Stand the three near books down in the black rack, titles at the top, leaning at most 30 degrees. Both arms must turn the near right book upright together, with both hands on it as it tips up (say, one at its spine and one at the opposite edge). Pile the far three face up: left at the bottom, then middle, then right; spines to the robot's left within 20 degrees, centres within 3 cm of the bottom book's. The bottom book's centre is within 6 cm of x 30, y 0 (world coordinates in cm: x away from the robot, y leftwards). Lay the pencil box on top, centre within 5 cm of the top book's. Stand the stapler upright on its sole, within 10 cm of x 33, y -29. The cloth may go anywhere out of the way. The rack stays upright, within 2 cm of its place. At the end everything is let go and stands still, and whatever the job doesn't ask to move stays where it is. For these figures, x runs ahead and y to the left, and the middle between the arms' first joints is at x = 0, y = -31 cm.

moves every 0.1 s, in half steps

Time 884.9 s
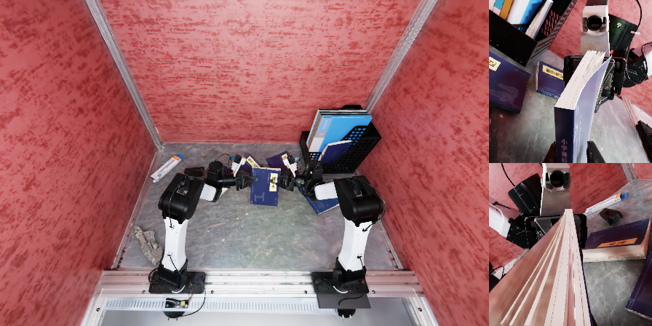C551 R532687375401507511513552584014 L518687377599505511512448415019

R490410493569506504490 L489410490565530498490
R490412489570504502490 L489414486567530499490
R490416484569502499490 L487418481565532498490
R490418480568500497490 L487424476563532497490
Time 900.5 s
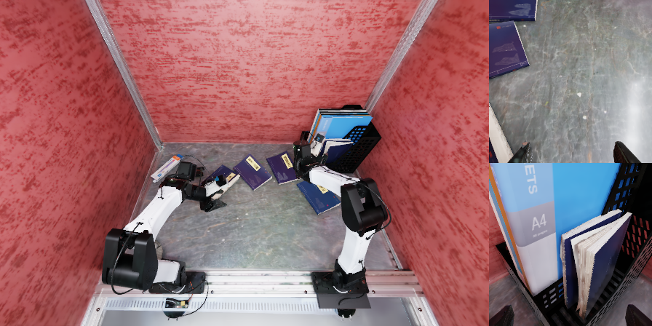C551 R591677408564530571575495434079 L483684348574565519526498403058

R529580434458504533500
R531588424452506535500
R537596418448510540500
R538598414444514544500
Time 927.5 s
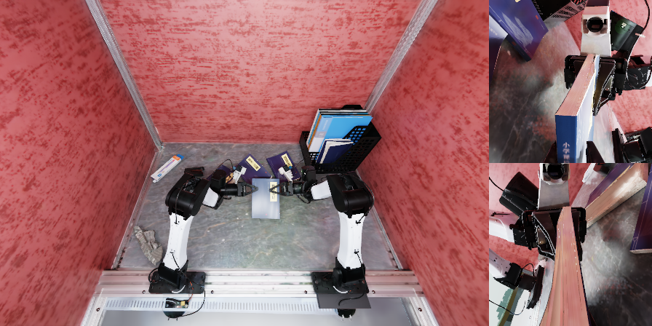C551 R533705371401511498508586550013 L519705373598514513519415451018

R502460514538514500490 L500460500533506500490
R503438512552518502490 L500438500547512498490
R503416512563518503490 L498418499559516497490
R500402513571516505490 L497404501567518494490
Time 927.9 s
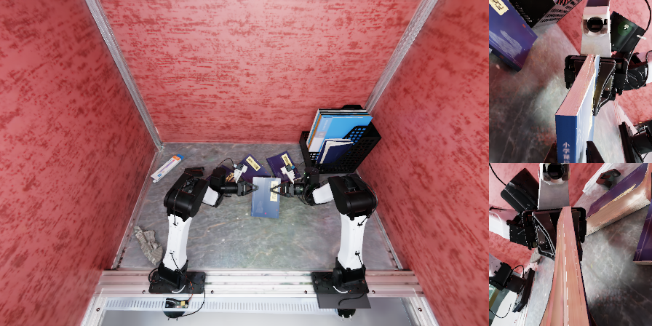C551 R534700370401510505511577563013 L519700373599513510516424437018

R500394513575514505490 L495398502570518491490
R500392509578512504490 L496396498573520490490
R501390503578510504490 L496396494573524490490
R499388497581506503490 L496394489574526489490
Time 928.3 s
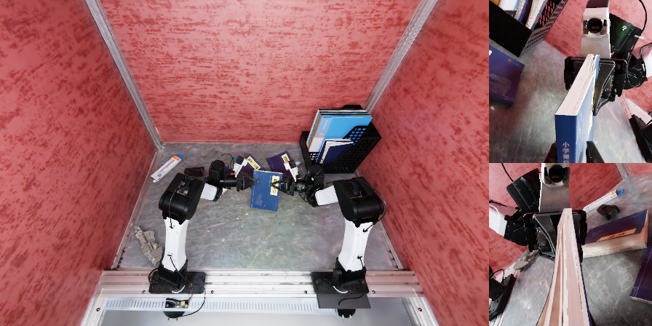C551 R533690371401507515516556581013 L519689375599508507510445417018

R498388495581504501490 L496394485576528489490
R499388488582502499490 L494396480576530489490
R499388484581500496490 L494396475577532488490
R499388479582498495490 L493398472577536488490
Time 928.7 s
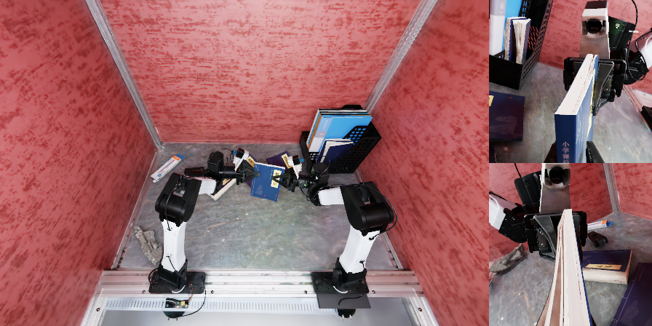C551 R534678373403504523523529593013 L520676377600503502502472404017

R497414479564494495490 L492424470560530491490
R496438476547490498490 L490450464541526493490
R495458473531486499490 L487472463526522497490
R495464473524484500490 L488478464519520498490
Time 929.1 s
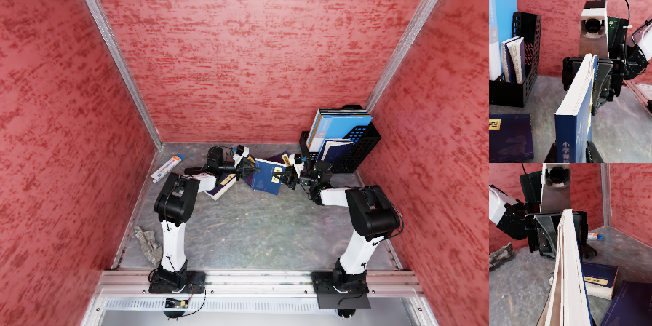C551 R534673373403502526526515595013 L520671378600502498498486401017

R495464473524484500490 L490478464519520498490
R495464473522484500490 L490478464517520497490
R495466473520484500490 L491480467515518496490
R496470476515486501490 L494484471512516497490
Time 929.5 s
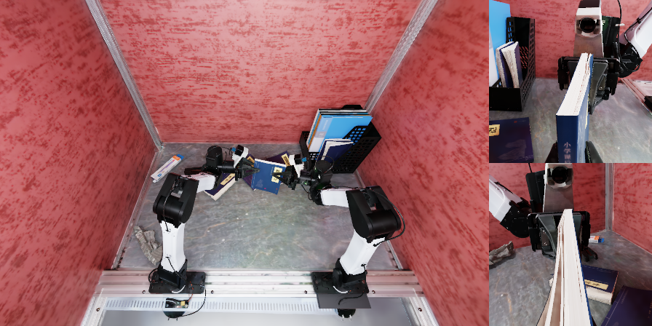C551 R533671372403501524524510597013 L519669376600501494494491401016

R498478481511488501490 L495492478507512499490
R497486488506490501490 L496500485503508499490
R499490493504494502490 L497504492
R499492497 L498506499
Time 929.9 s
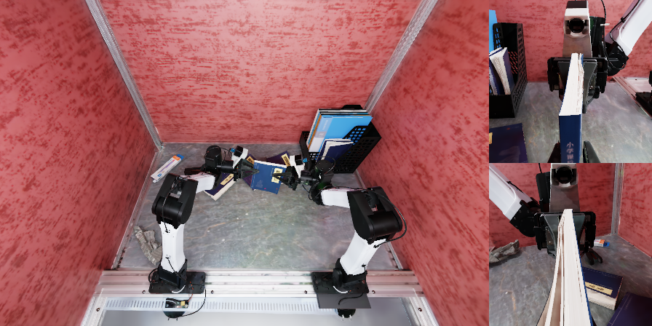C551 R533670370402500520520506598013 L518667373599500489489495401013

R500494500 L500508504
R499494502 L500508504
R501494503 L500508504
R501494503 L500508504
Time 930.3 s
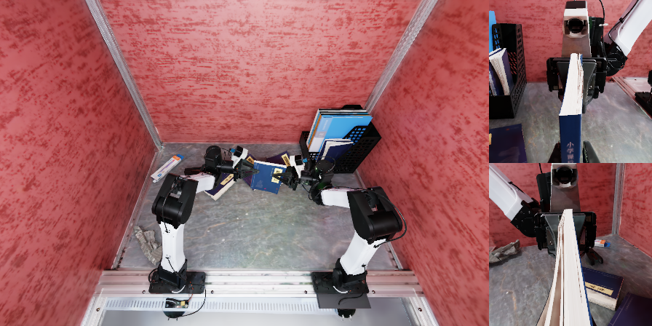C551 R533670370402500519519506598013 L518667372599500488488495401013

R501494503 L499508506
R501494503 L499508506
R501494503 L499508506
R501496503 L499508506
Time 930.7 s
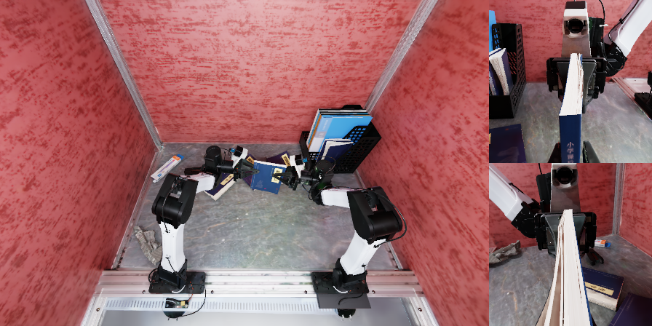C551 R533670370402500519519506598013 L518667372599500488488495401013

R501496503 L501508507
R501496503 L501508507
R501496503 L501510507
L501510507
L501510507
L501510507
L501512507
L501512507
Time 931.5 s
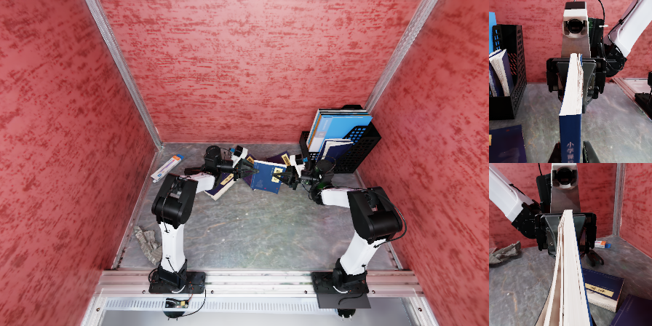C551 R533669370402500519519506598013 L518666372599500488488495401013

L501512507
L501512507
L501514507496498503540
L501514507496498503540
R499508497 L500512504495500502537
R495542478488492492490 L501498503497500501510
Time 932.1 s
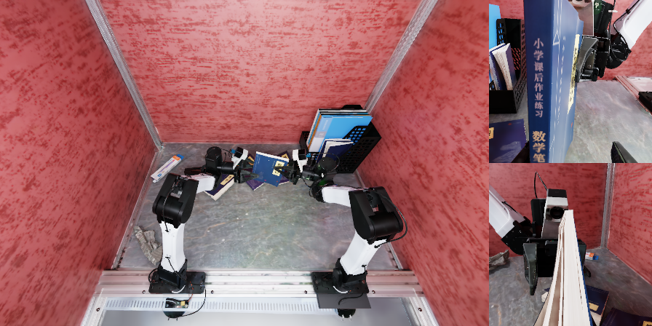C551 R534662374403494524524500597012 L518670373600501491491493401057

R493554472484490492490 L501490498500502500505
R492552474484488492490 L499486497
R493542477487490494490 L499484497
R495526487492492494490 L499482497
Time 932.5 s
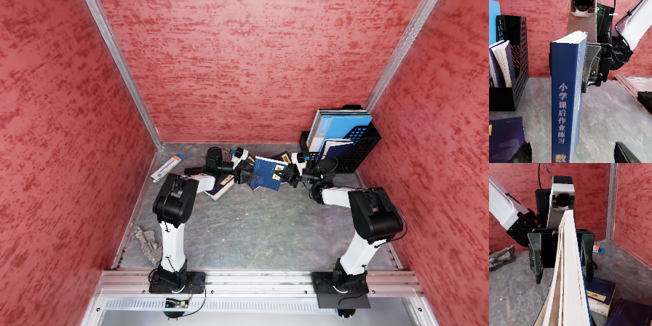C551 R534667371402498522522504597012 L519671373600501491491492401059

R497518492495494496490 L500482500
R497512496 L500482500
R481492502500516500490 L475484501
R463476507504534502490 L450488503
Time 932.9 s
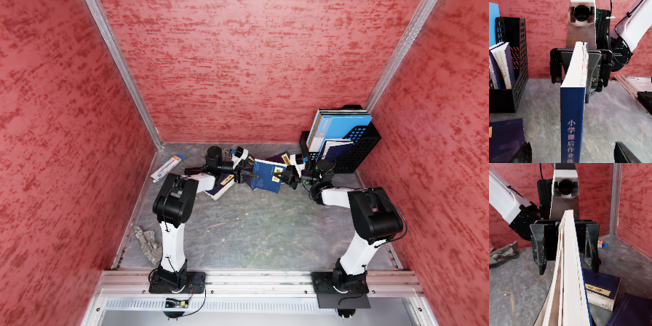C551 R532669370403500522522506597012 L518670374599501490490493401059

R461462512505550503490 L430490502
R471446524510562502490 L416490504
R498446541510572502490 L437488503500492500500
R514454551508578502490 L462484502498486504500
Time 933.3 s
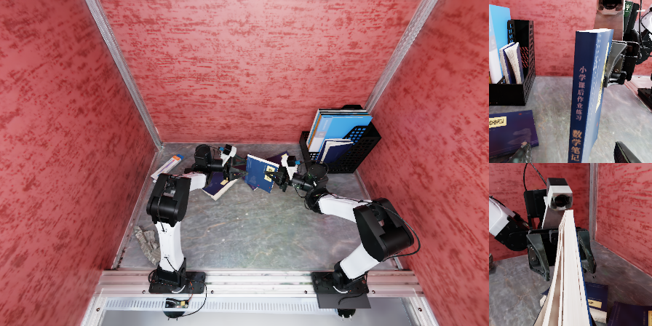C551 R525663369410499543543503590012 L507668376600501493493493400059

R535464557505582503490 L479486499497478507500
R547466555504584502490 L481490502498472510500
R566468553504586502490 L478510505495468515500
R579466553505588503490 L474526508493466519500
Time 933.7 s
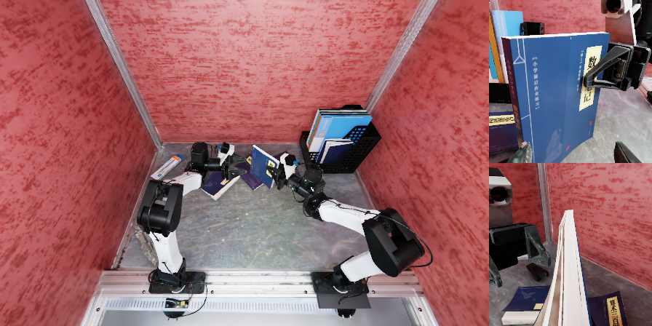C551 R528660374430501572572501570012 L505664375600505503503495400059

R595470547505590503490 L468540502491466524500
R607476544503592504490 L462546495491468529500
R622482538501594503490 L459550483492472531500
R629484530502596501490 L458554476492474536500
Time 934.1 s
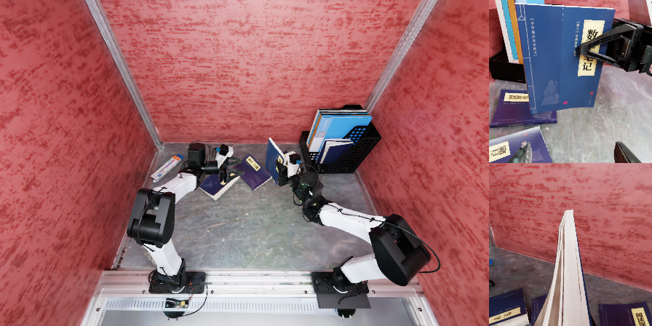C551 R540660380464503593593499536012 L501666375597516517518495402059

R638486521502596501490 L455562463491478538500
R641486511503596499490 L453566455489482541500
R643476497506596501490 L448572442488486543500
R640464484510596502490 L446572432489490546500
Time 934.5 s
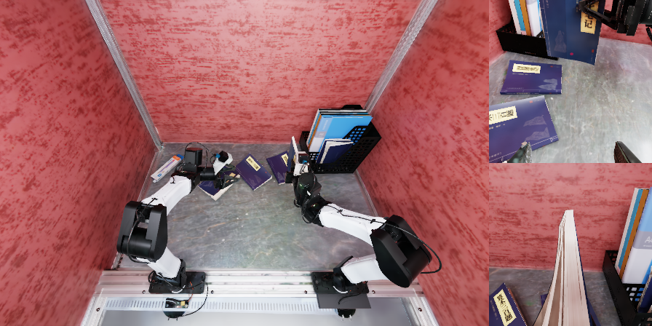C551 R558662382506506600600494494012 L495671368591534525527497404059

R635448473513596506490 L444574418487494547500
R631434467516594508490 L443574411486498549500
R633434486518594509490 L440574398483504550500
R639442506516596508490 L438574389481508551500
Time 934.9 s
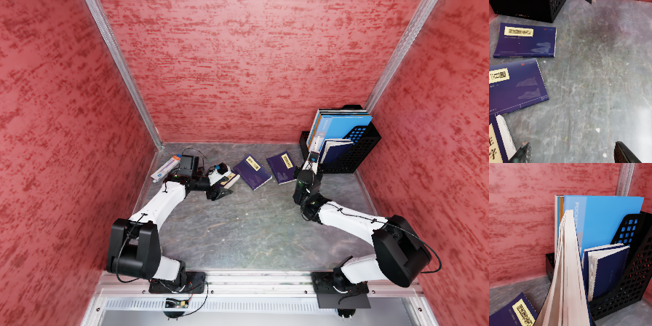C551 R575656380546502589589494454012 L488677357581553524528501404059

R634462539513594506490 L453560413483508536500
R624484561507592503490 L467546443486506524500
R587492579505576503490 L481536469490502513500
R558492587505564503490 L488528479490500506500
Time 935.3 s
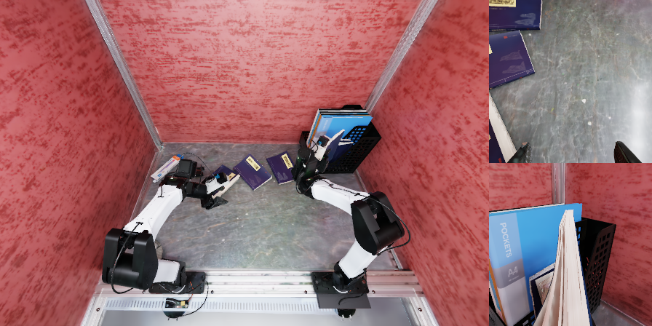C551 R592654393579500562562495421012 L484682349575563520525501403059

R541490590505552503490 L490522484492500503500
R539492590504544502490 L493518488492500503500
R569498575502542501490 L494512490
R596504563502542501490 L498508495
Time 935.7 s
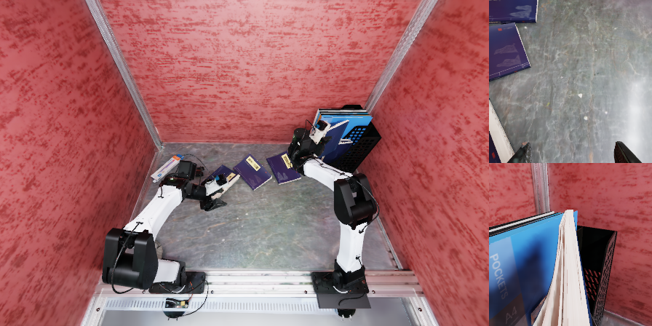C551 R598652409590499544544498410012 L483683348574565519525499403059

R621514548504542502490 L499506497
R628522543505540503490 L501504498
R600560523514528504490
R569596508520520505490
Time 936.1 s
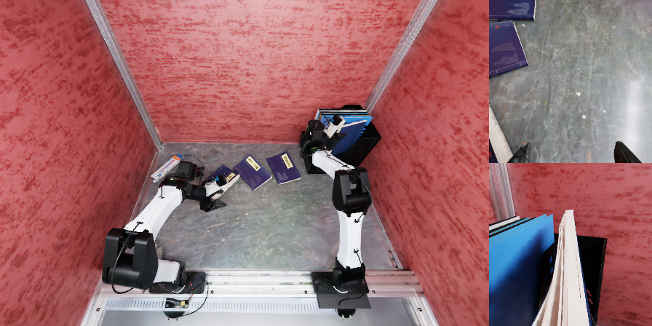C551 R618656415597499526526499403012 L483684347574565518525498403059

R531610499518510504490
R509608500515506505490
R502596501512504503490
R501584498514504502490
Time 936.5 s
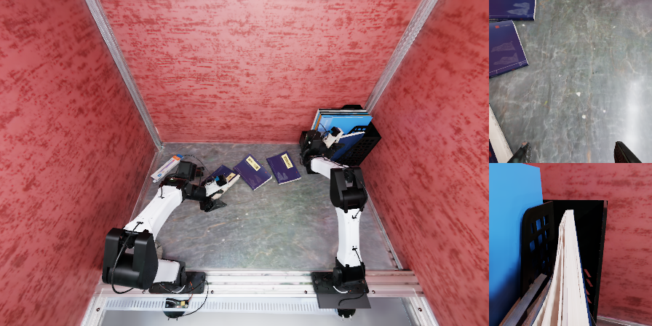C551 R621671415597500524524500403012 L483684347574565518525498403059

R501574503511504501490
R499566506504502500490
R500552509500502500490
R499542511
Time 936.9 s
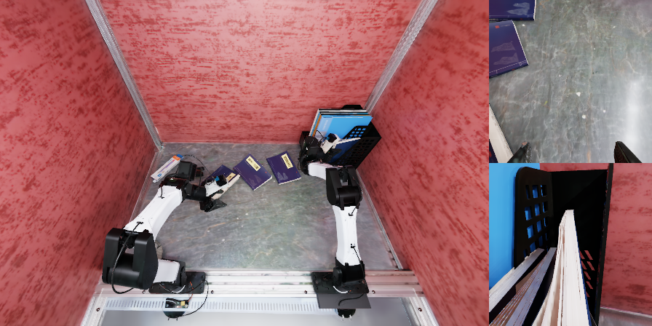C551 R621680415597499523523500403012 L483684347574565518525498403059

R499538511500502500490
R500536513500502500490
R500532513500502500490
R500526513501502498490
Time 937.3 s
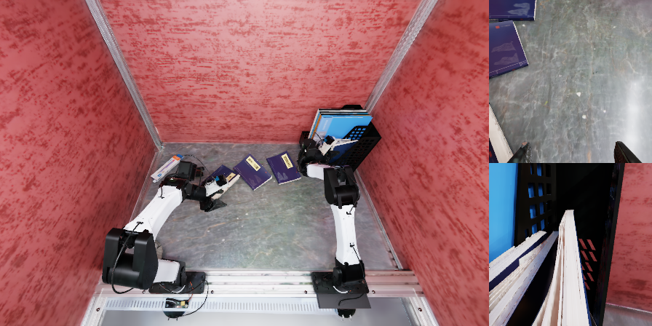C551 R621685416597500523523496403012 L483684347574565518525498403059

R499518511
R500512509
R499506506506502501490
R499502506508502502490
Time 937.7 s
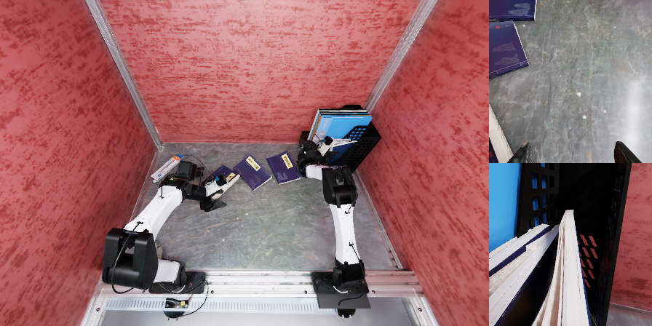C551 R621687417597499523522494403012 L483684348574565518525498403059

R499502506506500501490
R502502505506500501490
R500504504506500501490
R500504504
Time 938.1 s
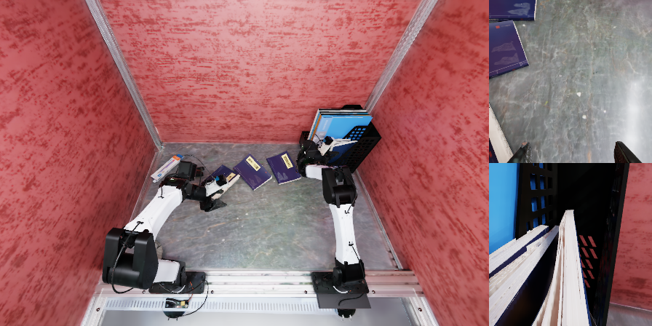C551 R621687417598499521521495402012 L483684348574565518525498403059

R498504504
hold
hold
hold
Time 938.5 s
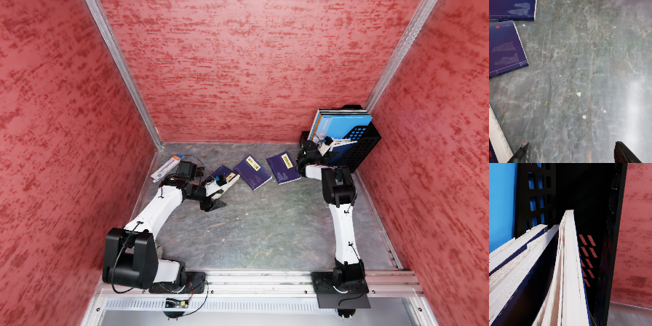C551 R621687417598499521521496402012 L483684348574565518525498403059

hold
R500500509494498499490 L500492542496494505460
R499500515484498497490 L500486584490486511460
R499500515486498498522 L502480623489480515460
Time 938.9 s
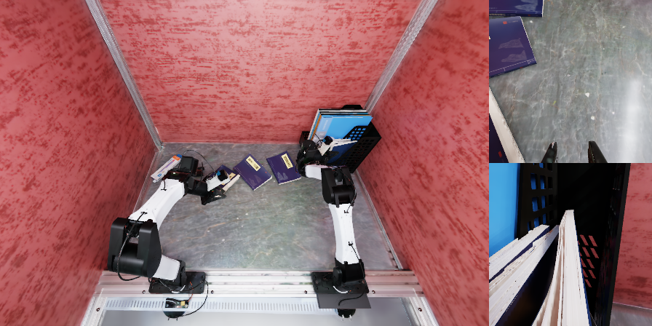C551 R621687417598499521520496402014 L483684356571568519529496404014

R499502511486498498522 L501478629490476517479
R498502508486498498518 L501490620487476518492
R499506506486498498500 L502502614484476519500
R483496503489492499500 L501514611484474519500
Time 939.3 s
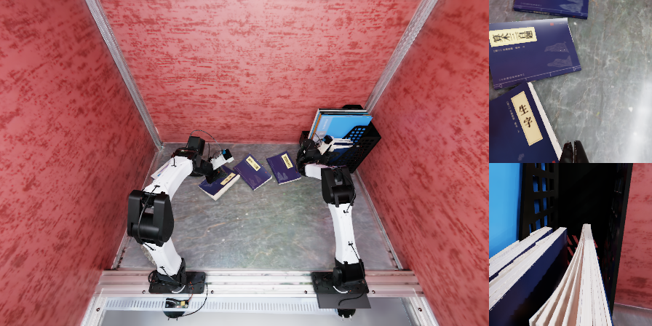C551 R621687418598499520520496402032 L484682378563574523540494409000

R467486500492486498500 L500522606484472519500
R448466493492482498500 L501530600484472519500
R428446488492478498500 L501534600484472519500
R416416482496478498500 L501542596484472519500
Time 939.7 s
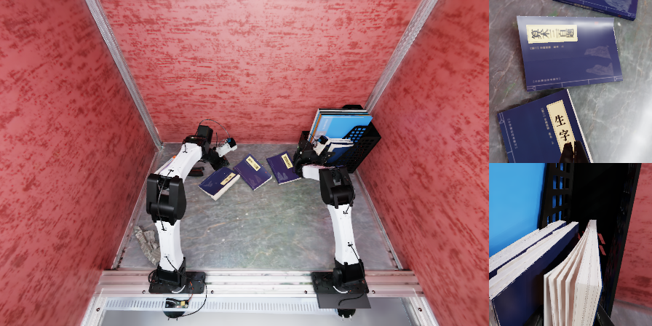C551 R613685418596499529529492405032 L484688397553581526552493415000

R419394475498482499500 L499548590486472520500
R419406455502472501500 L499556581486470520500
R416428438502462501500 L498560574489470519500
R431430436503448504500 L497568567489470519500
